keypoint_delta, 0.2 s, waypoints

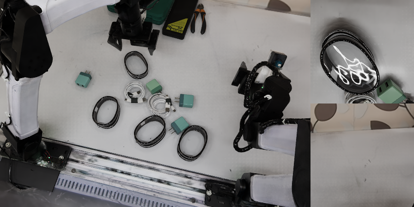R 307 591 389, 26 26 93, 96 3 -28, 93. L -62 586 465, 4 100 3, 98 -3 -19, 93. Camera 698, 0 90 43, 100 0 0

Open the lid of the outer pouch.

L498502496492503493491497490
